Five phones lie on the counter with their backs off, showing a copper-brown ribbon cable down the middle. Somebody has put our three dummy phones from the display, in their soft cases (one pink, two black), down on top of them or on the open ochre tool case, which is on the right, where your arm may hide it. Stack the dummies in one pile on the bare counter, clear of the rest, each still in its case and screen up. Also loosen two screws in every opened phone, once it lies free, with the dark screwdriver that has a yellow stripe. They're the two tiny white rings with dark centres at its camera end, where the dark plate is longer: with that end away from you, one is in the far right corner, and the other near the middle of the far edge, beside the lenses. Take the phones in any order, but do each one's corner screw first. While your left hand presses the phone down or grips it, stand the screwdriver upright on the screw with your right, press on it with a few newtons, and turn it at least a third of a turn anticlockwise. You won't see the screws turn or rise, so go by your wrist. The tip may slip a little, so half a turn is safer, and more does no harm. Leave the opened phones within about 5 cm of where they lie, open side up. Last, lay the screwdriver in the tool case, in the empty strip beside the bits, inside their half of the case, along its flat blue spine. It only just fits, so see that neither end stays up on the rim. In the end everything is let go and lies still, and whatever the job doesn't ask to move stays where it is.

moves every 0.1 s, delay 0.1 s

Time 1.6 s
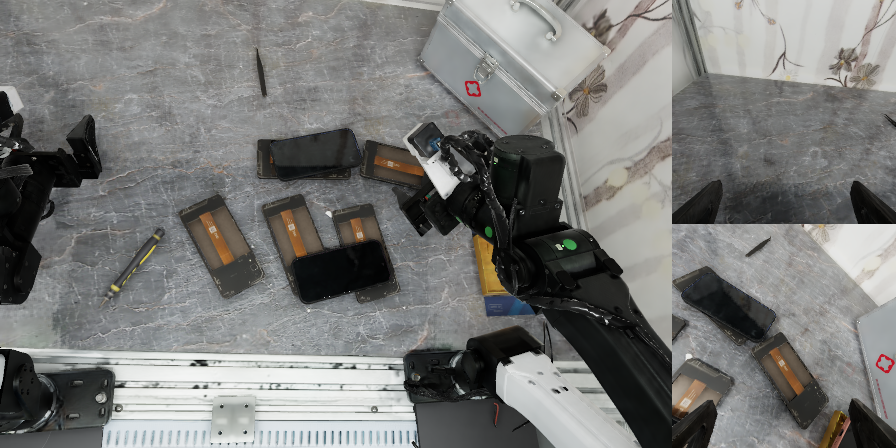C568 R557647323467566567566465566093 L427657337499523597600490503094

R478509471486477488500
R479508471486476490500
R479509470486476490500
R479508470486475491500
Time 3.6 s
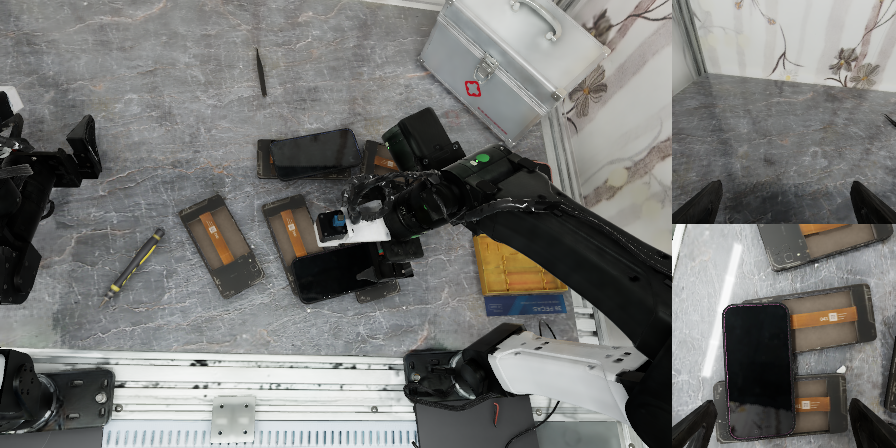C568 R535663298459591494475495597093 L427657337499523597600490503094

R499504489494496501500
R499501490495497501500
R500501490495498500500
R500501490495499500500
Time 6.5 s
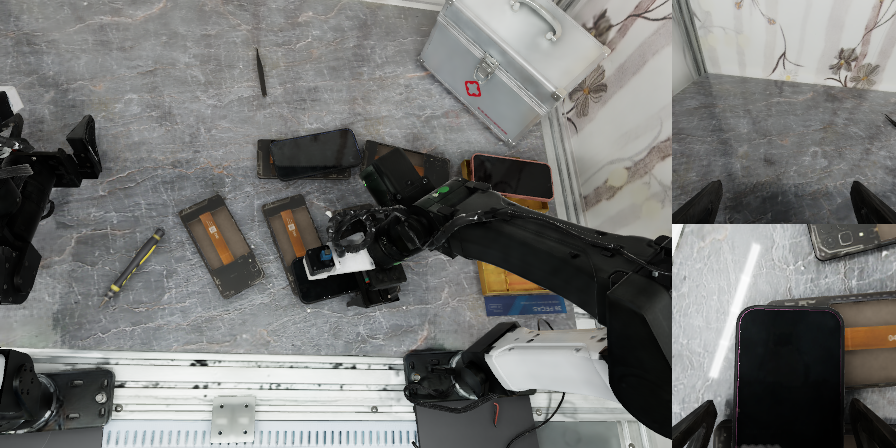C568 R533677291460590485469501595093 L427657337499523597600490503094

R500501504
R500501504
R500501503
R501501502
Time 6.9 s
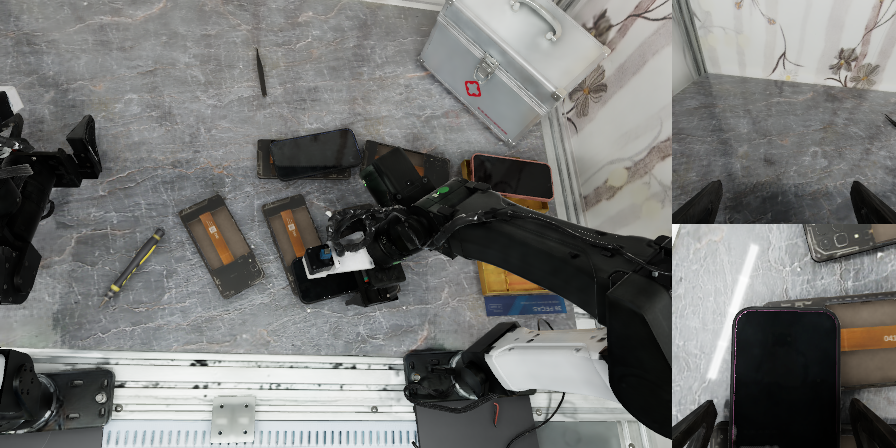C568 R533677291459590486469501595093 L427657337499523597600490503094

R501501502
hold
hold
hold
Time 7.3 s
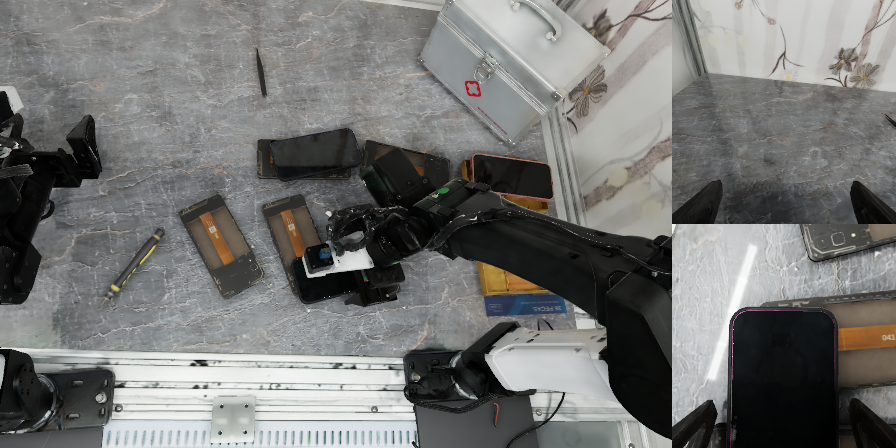C568 R533678291459590487470500595093 L427657337499523597600490503094

hold
hold
R500500500500500500460
R500500500500500500460
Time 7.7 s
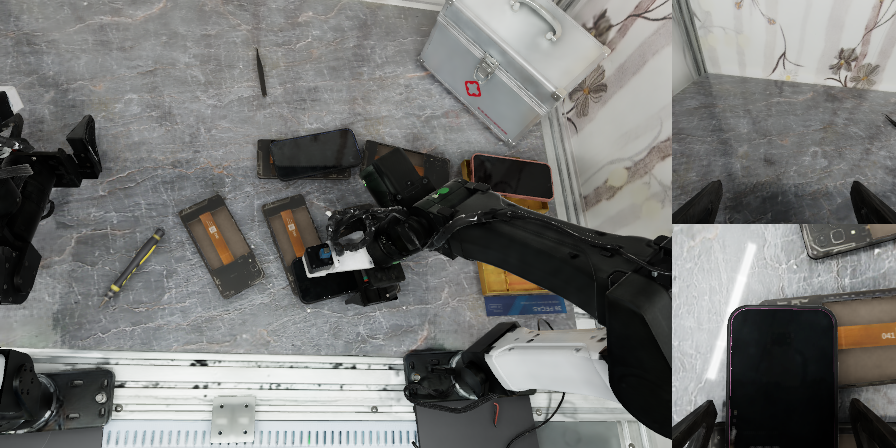C568 R533678292459590487470500596084 L427657337499523597600490503094

R500500500500500500460
R500500500499500500460
R500500500499500500460
R500500500499500500460
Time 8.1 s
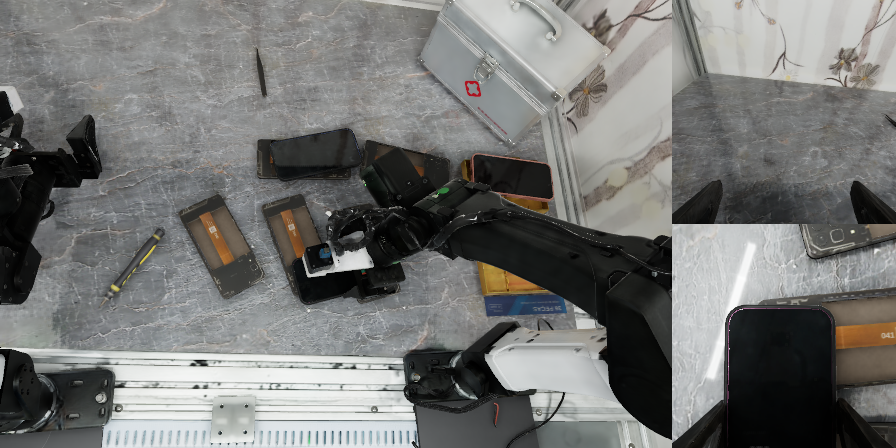C568 R533678292459590488470500596074 L427657337499523597600490503094

R500480502499502500490
R501461506500503500490
R501457521500506500490
R501461535502508501490
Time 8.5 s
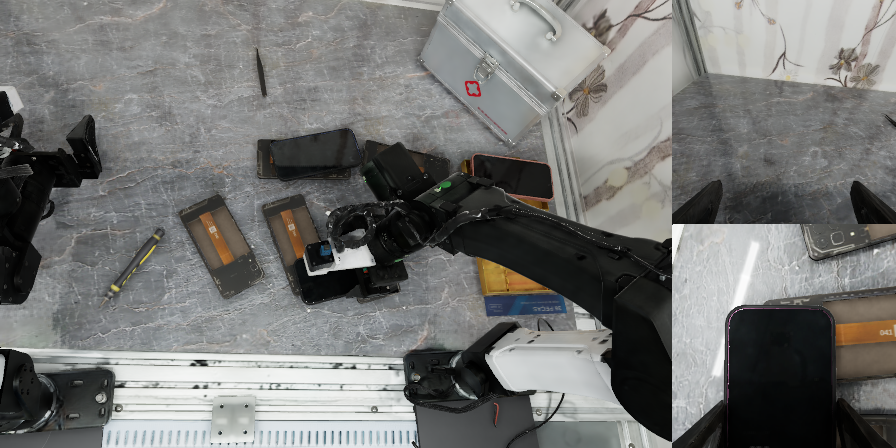C568 R533673292461591487472502596074 L427657337499523597600490503094

R504473539501508500490
R506487538499507499490
R506494540499506499490
R504496544500506500490
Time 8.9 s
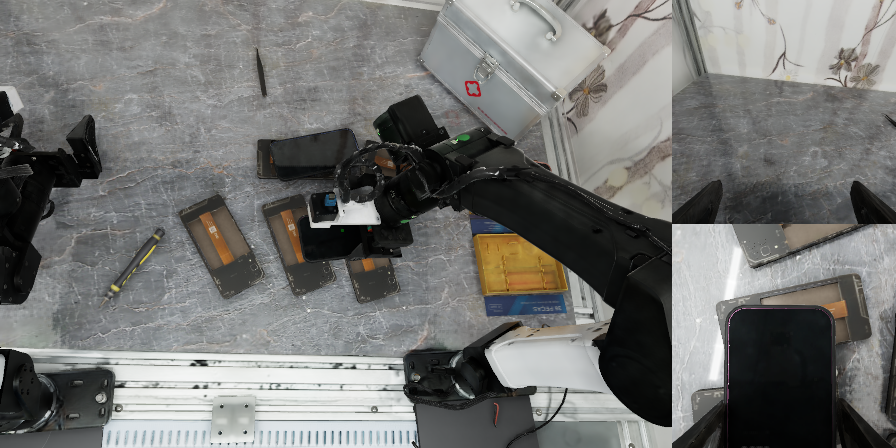C568 R534666305460591491482502598074 L427657337499523597600490503094

R502494532502504501490
R501493533503503502490
R501493537503504502490
R501494548503505502490
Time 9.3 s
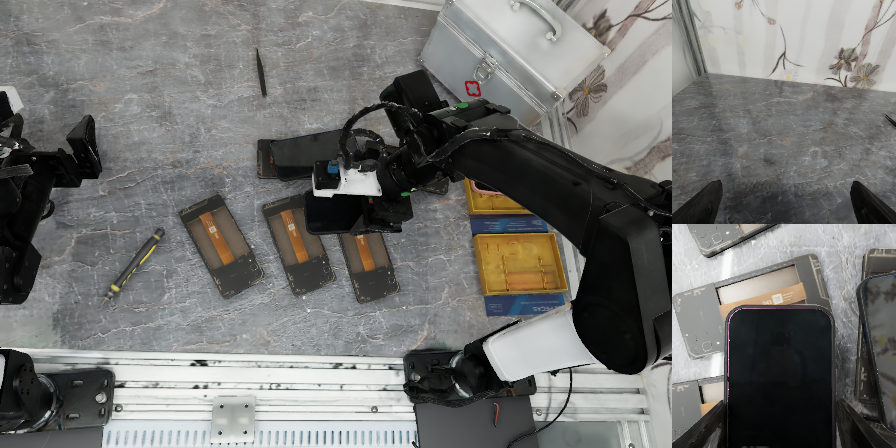C568 R535667315461592493489503599074 L427657337499523597600490503094

R500493536503504502490
R500493534503504502490
R501493537503504502490
R501494547503506502490
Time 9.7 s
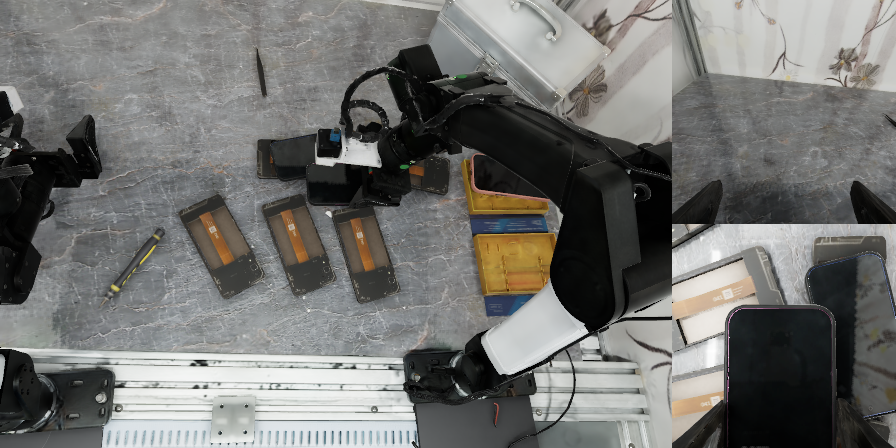C568 R536668327460592495495503600074 L427657337499523597600490503094

R502494537503505502490
R502493534502505502490
R502493537501506501490
R502493547502508502490
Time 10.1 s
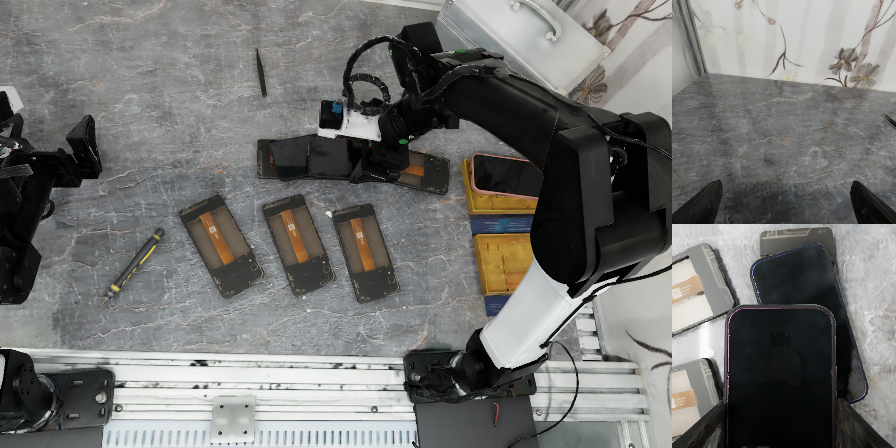C568 R537669338460592498500502600074 L427657337499523597600490503094

R502493535502506502490
R503493533501506501490
R503493535501507501490
R503493546502508502490
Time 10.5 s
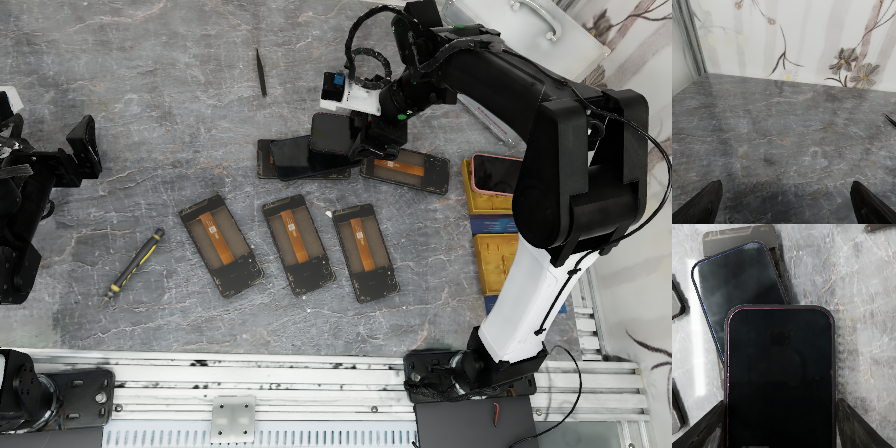C568 R537670350459591501506501600074 L427657337499523597600490503094

R504493534501507501490
R505493533501507501490
R504493535500507501490
R503494542501508502490
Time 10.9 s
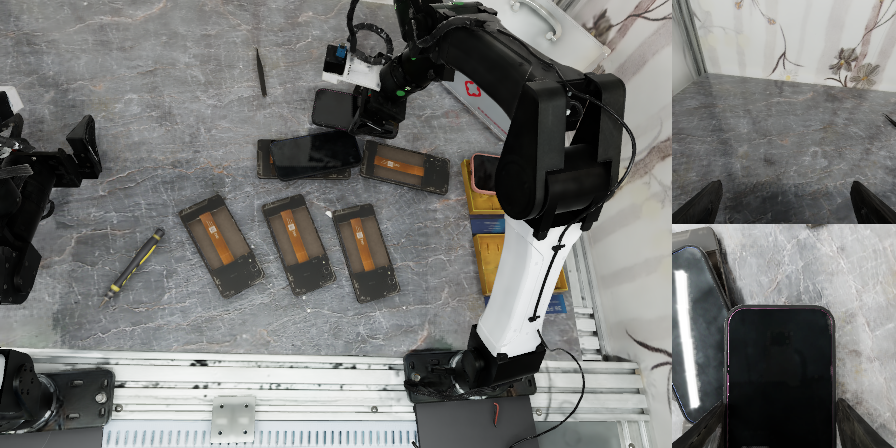C568 R538670362460591504513501599074 L427657337499523597600490503094

R504494533501507502490
R505499524500506501490
R503500519500505501490
R501501522501504502490
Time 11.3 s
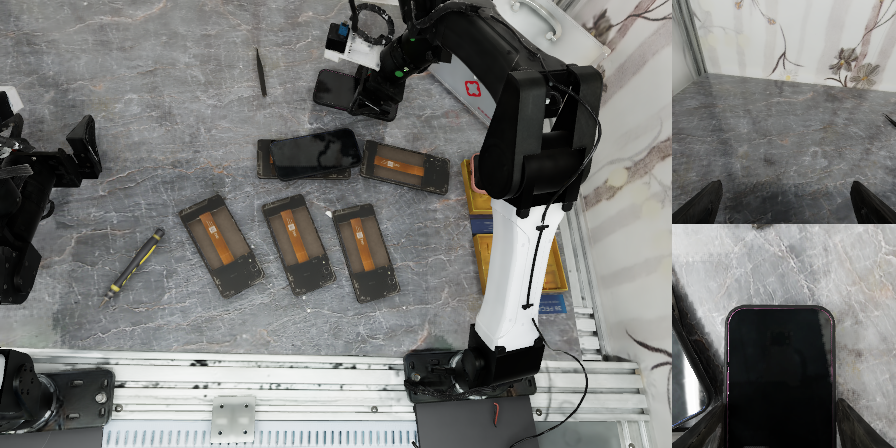C568 R539672372459591507519501598074 L427657337499523597600490503094

R502501521502504502490
R503499518502504502490
R502494514502503502490
R501494512503502502490
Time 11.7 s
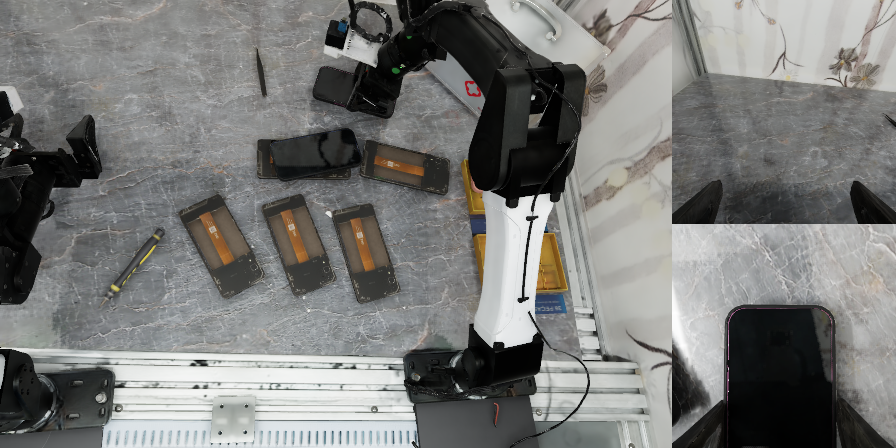C568 R539676376460591507523503597074 L427657337499523597600490503094

R500495510503501501490
R500498508503501501490
R500500508503501501490
R500501509503501502490
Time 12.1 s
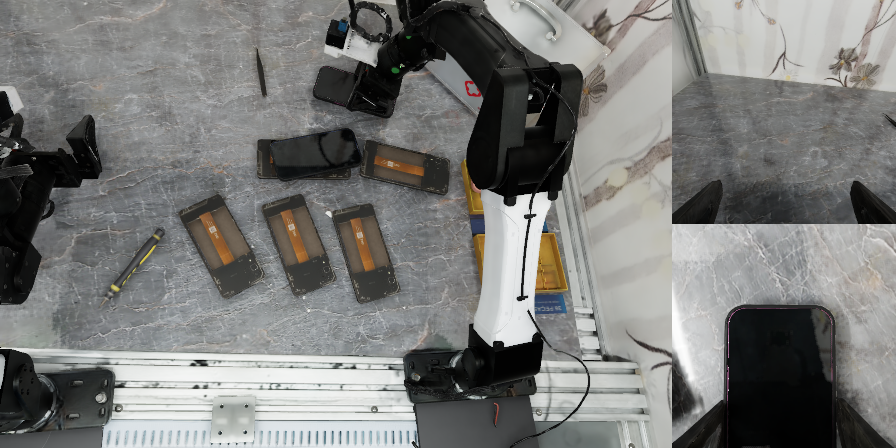C568 R539677377460591507523503597074 L427657337499523597600490503094

R499500508503500502490
R500500507503500502490
R500498506503500502490
R500496506503500502490
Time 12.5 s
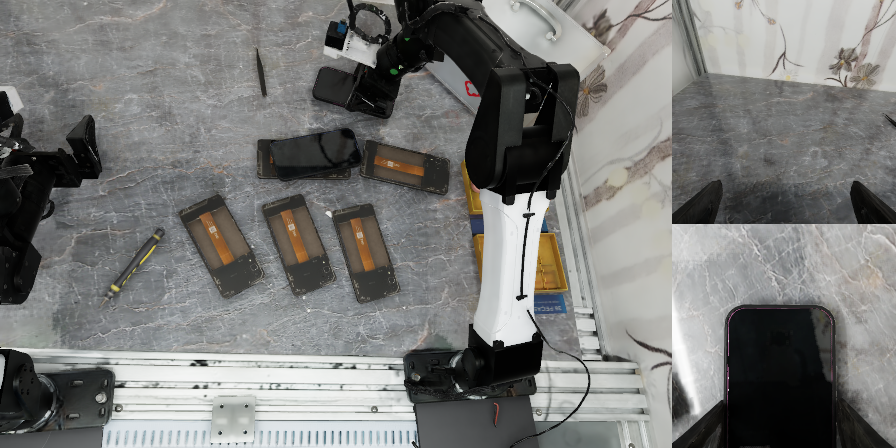C568 R539678377460591507523502597074 L427657337499523597600490503094

R500495506503500502490
R500495506503500502490
R500495505
R499495504
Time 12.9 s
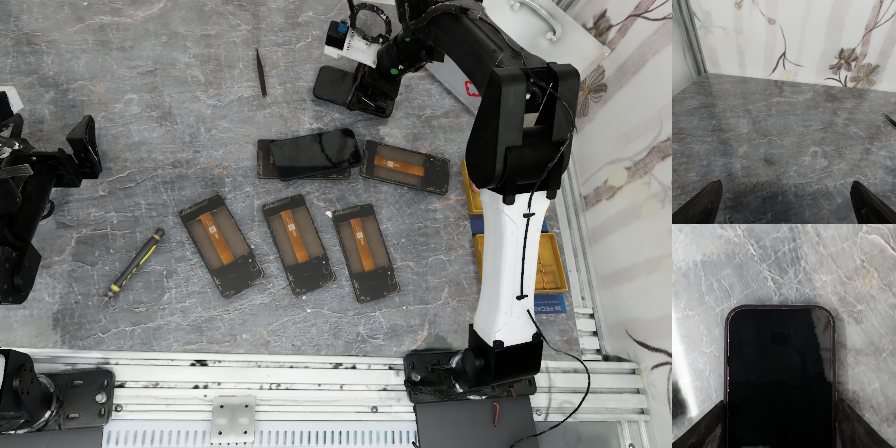C568 R539678378460591509524501597074 L427657337499523597600490503094

R498496502
R497496500
R497496500
R498497500
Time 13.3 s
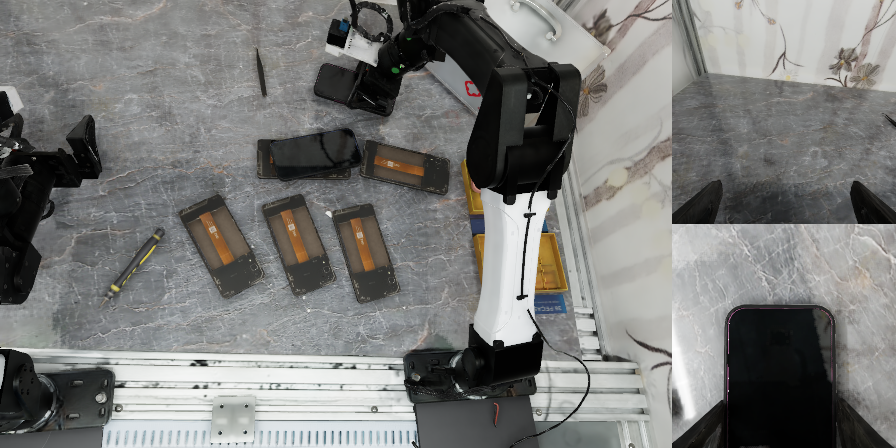C568 R540678379459591510524500597074 L427657337499523597600490503094

R498497500
R499497500
R499497500
R499497500
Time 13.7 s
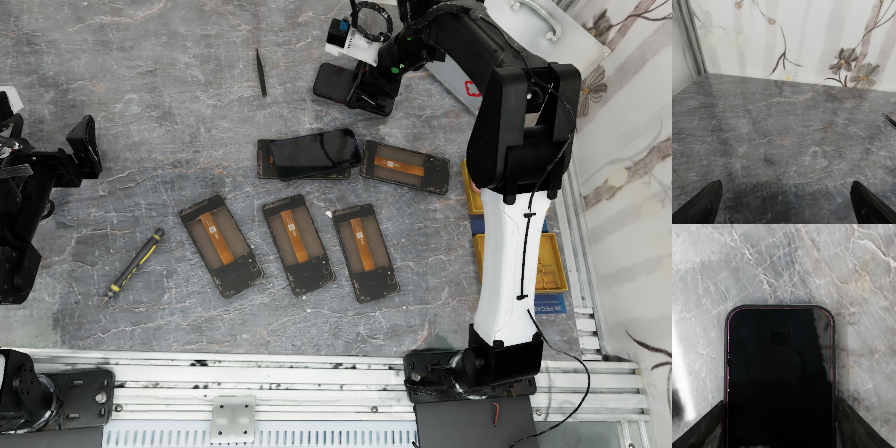C568 R539678379458590510524501597074 L427657337499523597600490503094

R500498500
R500498500
R499498500
R499498500
R500498500
R500498500
R500498500
R500498500
R500500500
R500502500
R500503500
R500504500
R500502501500500500521
R500501501500500500521
R500501502500500500518
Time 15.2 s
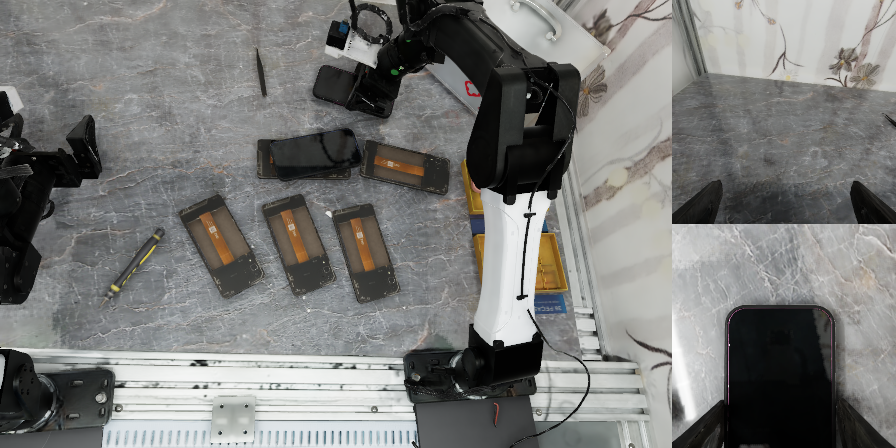C568 R539679378458590509524501597084 L427657337499523597600490503094

R500501502
R501501502
R501501502
R501479499500497498500
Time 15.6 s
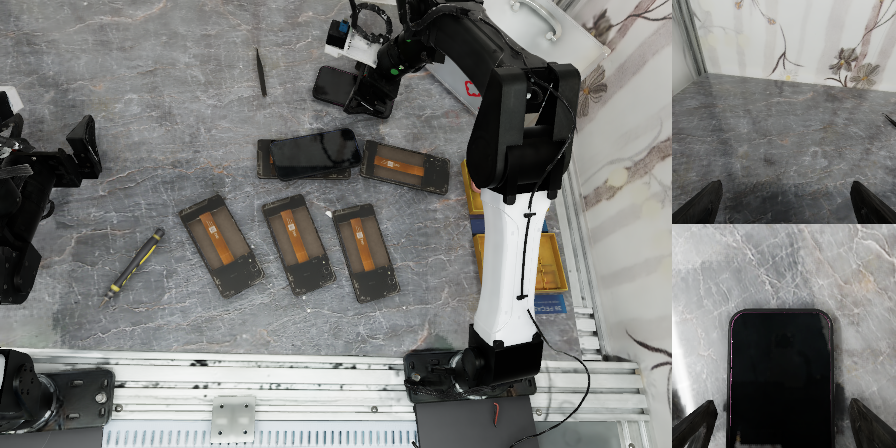C568 R539679379457590509524501597093 L427657337499523597600490503094

R499458495500493498500
R493449477499487497500
R488452456497483497500
R483470441494482497500
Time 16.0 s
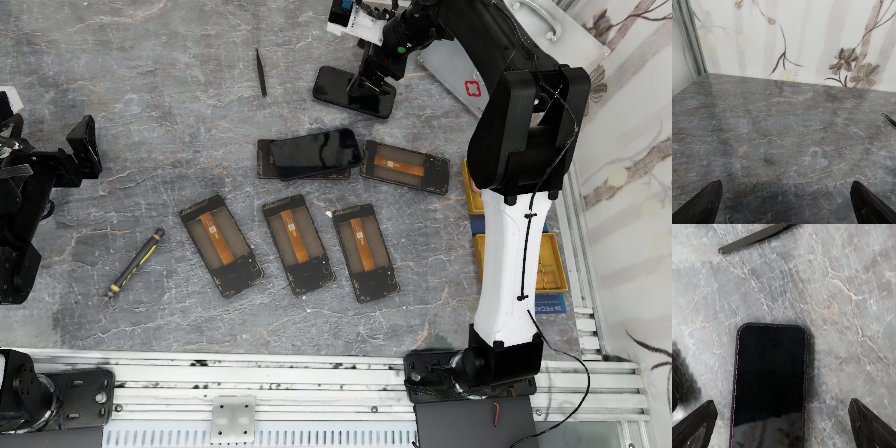C568 R538666380457590511517496598093 L427657337499523597600490503094

R479481439494483497500
R479492443495484498500
R487500459495489498500
R488502462496490499500
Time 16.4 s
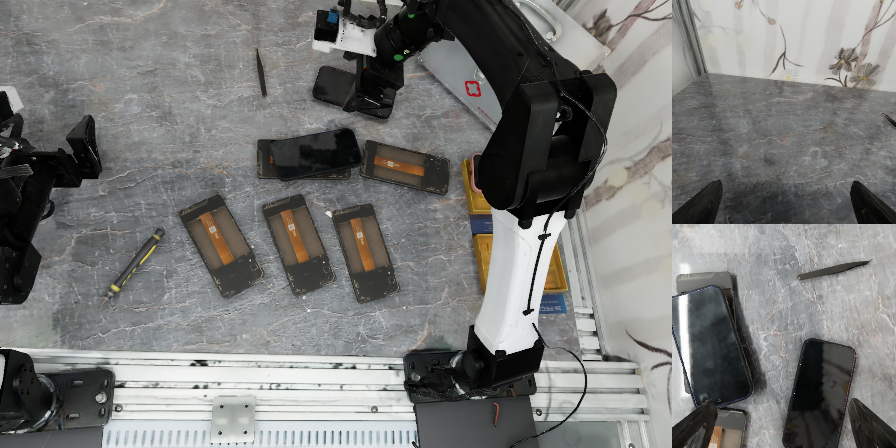C568 R532657364458591502500498600093 L427657337499523597600490503094

R487501461497490499500
R484501456498489500500
R483497464500490500500
R487504473500491501500
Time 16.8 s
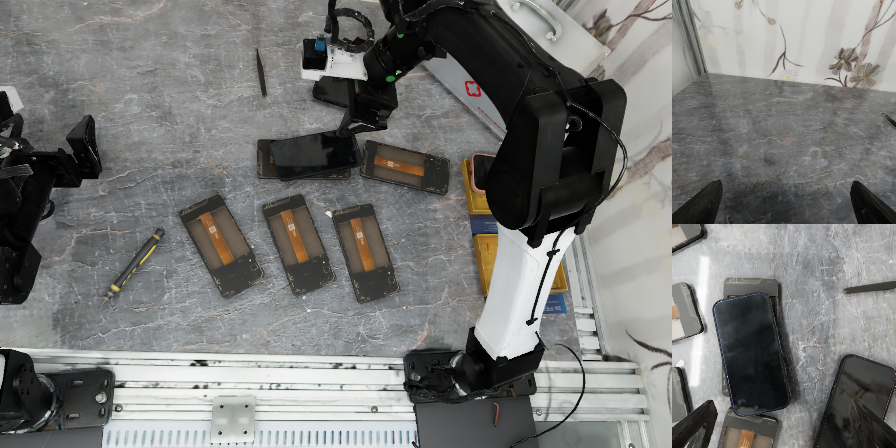C568 R528657352459591495490501599093 L427657337499523597600490503094

R492511481500493501500
R495517483498494500500
R495516484498495500500
R494512487499495500500
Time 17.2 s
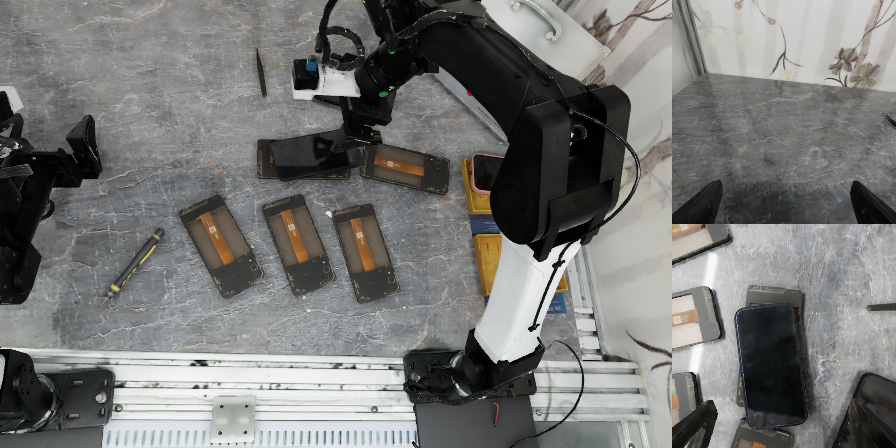C568 R525659347458591493483500599093 L427657337499523597600490503094

R494510487499496500500
R495509487499496500500
R496508487499497500500
R496508487499497500500
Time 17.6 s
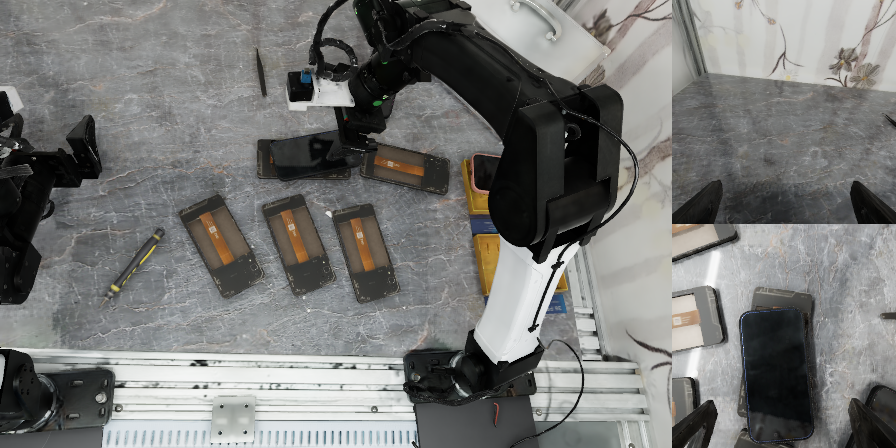C568 R524662344458591492480500598093 L427657337499523597600490503094

R497507488
R498505490
R499503492
R499502492
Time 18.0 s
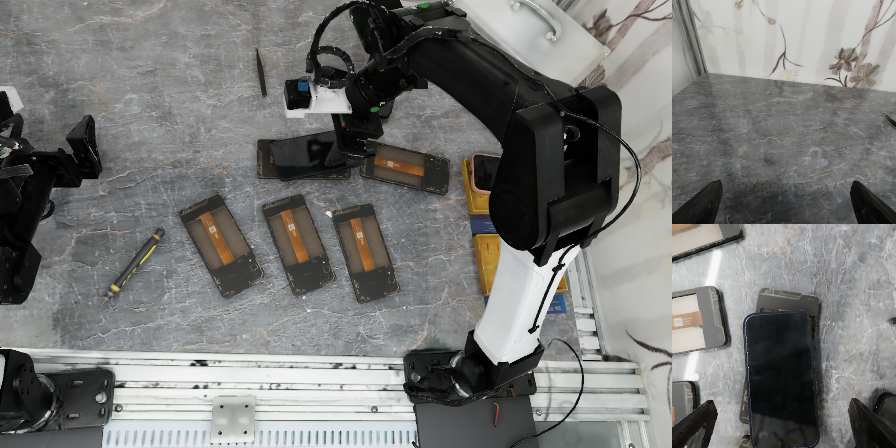C568 R523663343458591491478499598093 L427657337499523597600490503094

R500502492
R500502492
R500502493
R500502494
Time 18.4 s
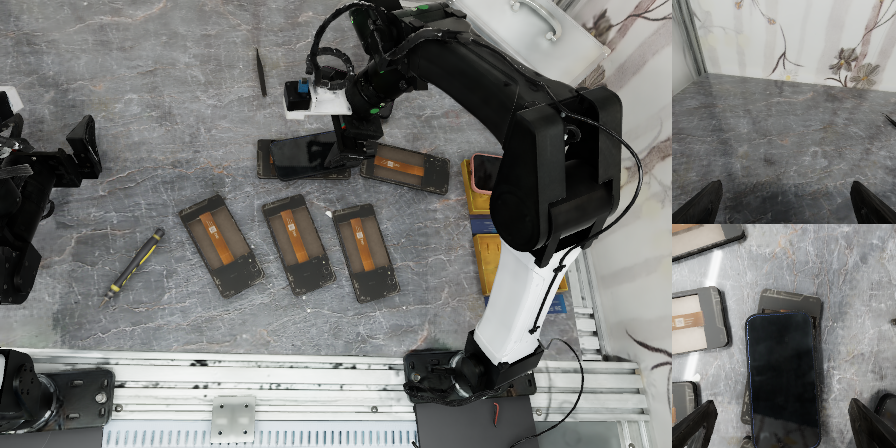C568 R523663342458590491478499597093 L427657337499523597600490503094

R500501496
R500501498
hold
hold
